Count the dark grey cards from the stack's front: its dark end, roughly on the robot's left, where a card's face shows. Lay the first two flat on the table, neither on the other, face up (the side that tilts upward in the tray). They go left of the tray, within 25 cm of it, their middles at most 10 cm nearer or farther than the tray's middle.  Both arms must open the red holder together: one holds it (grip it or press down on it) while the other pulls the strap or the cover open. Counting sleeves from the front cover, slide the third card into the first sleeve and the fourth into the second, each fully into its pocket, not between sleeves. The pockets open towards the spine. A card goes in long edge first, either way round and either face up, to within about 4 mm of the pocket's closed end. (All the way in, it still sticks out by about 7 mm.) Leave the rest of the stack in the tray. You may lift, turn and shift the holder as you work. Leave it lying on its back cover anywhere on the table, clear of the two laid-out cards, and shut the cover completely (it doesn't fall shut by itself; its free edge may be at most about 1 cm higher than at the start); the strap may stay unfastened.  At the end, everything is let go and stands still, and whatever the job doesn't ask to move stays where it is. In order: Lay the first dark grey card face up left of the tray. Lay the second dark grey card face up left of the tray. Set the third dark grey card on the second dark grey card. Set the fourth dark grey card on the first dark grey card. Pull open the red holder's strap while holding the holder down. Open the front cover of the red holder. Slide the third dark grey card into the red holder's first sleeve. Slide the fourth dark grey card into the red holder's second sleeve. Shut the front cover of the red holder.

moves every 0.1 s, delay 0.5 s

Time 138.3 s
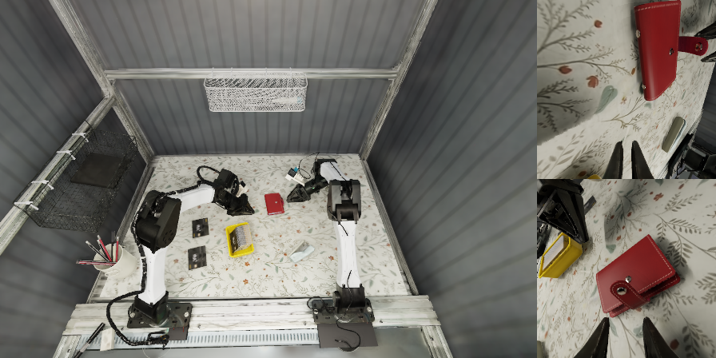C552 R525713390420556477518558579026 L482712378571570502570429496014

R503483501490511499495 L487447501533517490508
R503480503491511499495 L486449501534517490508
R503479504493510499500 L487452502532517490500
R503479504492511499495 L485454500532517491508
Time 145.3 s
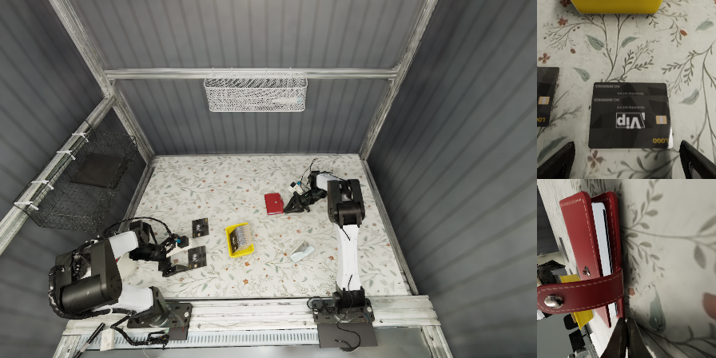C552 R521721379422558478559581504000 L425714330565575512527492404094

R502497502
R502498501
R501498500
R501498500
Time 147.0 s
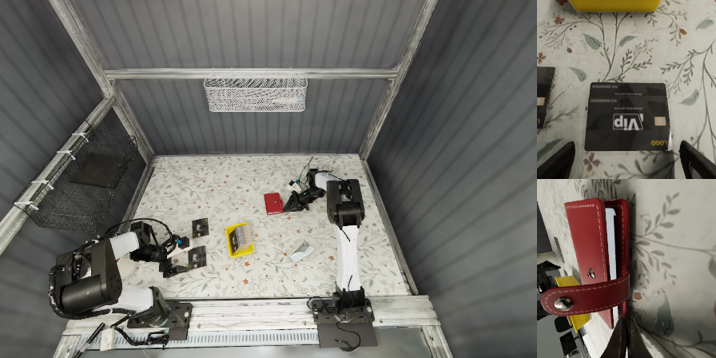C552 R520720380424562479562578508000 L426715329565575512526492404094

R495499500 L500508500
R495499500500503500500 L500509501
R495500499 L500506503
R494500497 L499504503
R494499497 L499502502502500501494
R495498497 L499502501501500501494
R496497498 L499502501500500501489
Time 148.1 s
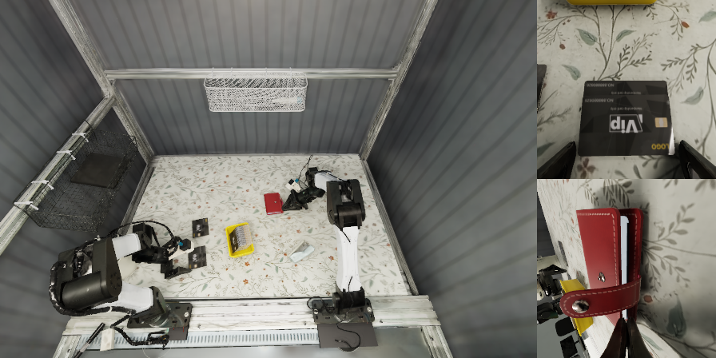C552 R519718380424562482562578507000 L426717329565575512526493404091

R495499497498500505500 L499502500500500501494
R498502497 L499502500500500501504
R499503497
R499504497
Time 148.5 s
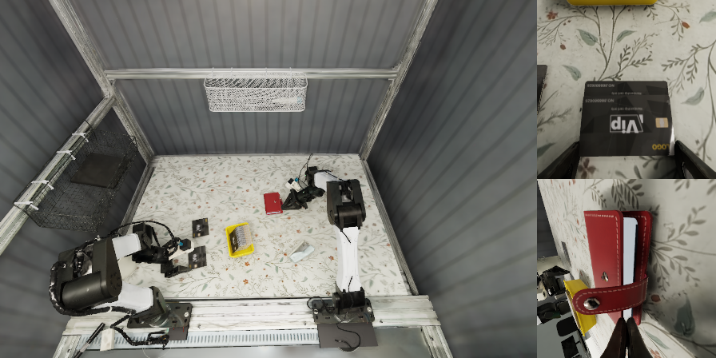C552 R518716380422560482560580507000 L426717329565575512526493404084

R499505497
R500505497
R500505498
R500505497
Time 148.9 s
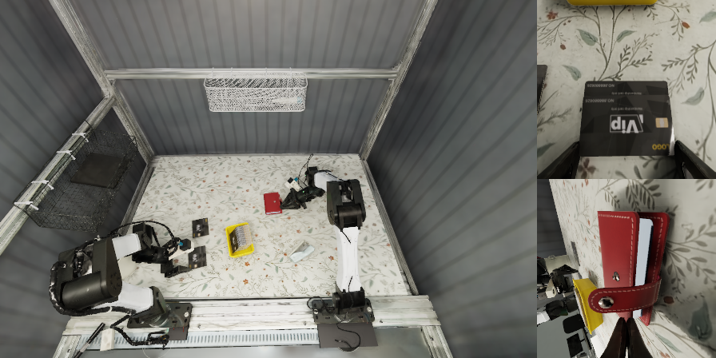C552 R517715380420557482557582506000 L426717329565575512526493404084

R500505498
R500505498
R500504499
R500504499
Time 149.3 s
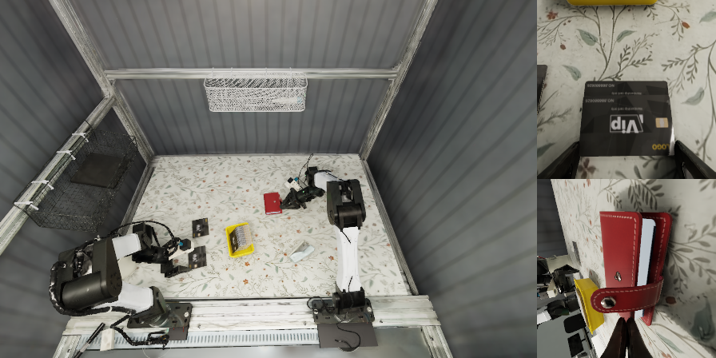C552 R516715380419556482556583506000 L426717329565575512526493404084

R500504500
R500503500
R500503500
R500502501
hold
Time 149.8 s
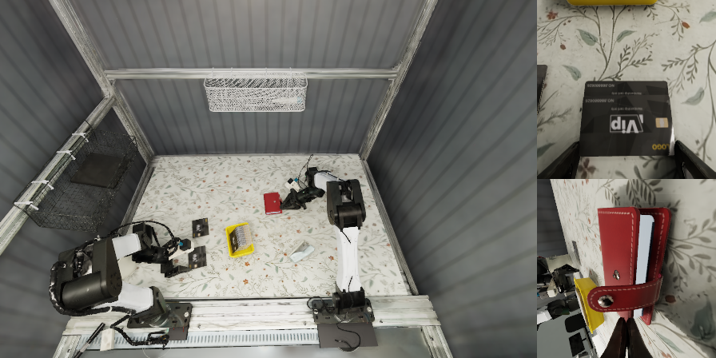C552 R516715379419556482556583506000 L426717329565575512526493404084

hold
hold
hold
hold
R503498501501502501500
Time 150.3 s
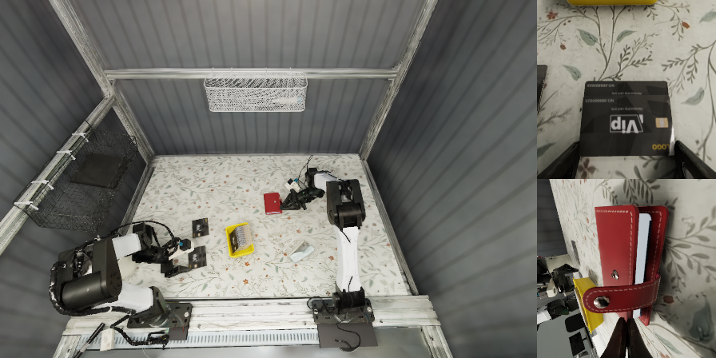C552 R516716379419556481556583505000 L426717329565575512526493404084

R506498501501503503500
R509499500500503504500
R510498501500503505500
R511500502500502505500
R510502501499502506500
R507503499499501505500
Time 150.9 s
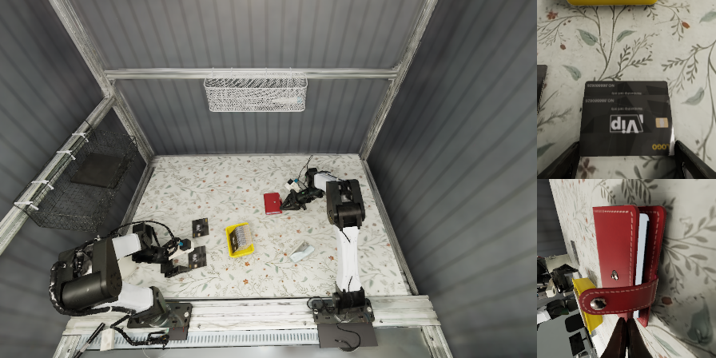C552 R516716379419556481556583505000 L426717329565575512526493404084

R505504498498501504500
R503503498498500504500
R502504498498501503500
R502504499498501502500
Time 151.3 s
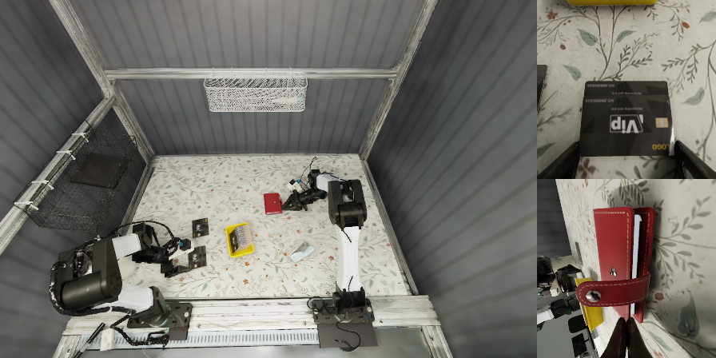C552 R519717380416552484552585505000 L426717329565575512526493404084

R500501500
R499500500
hold
hold
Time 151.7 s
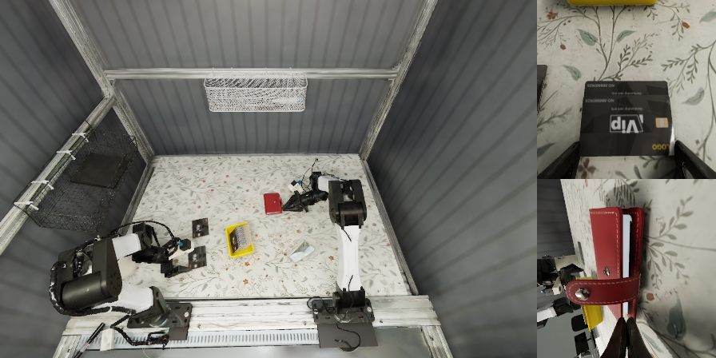C552 R519718379415549483549587505000 L426717329565575512526493404084

R500501498
R500501497
R500500498
hold
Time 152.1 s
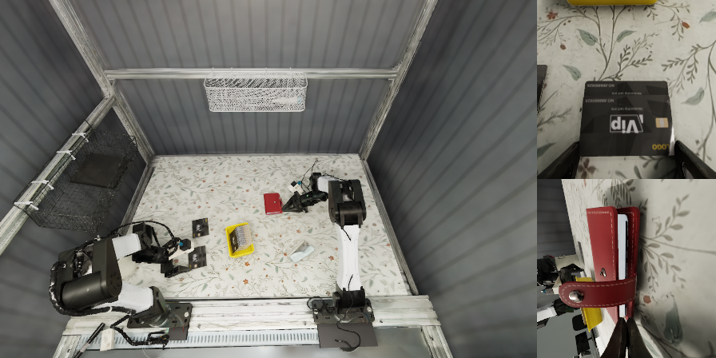C552 R519719380414548483548587505000 L426717329565575512526493404084

hold
hold
hold
hold
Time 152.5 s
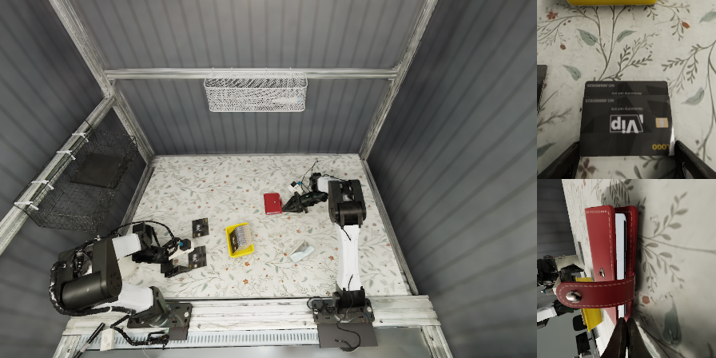C552 R519719379414548483548588504000 L426717329565575512526493404084

hold
hold
hold
R499499500
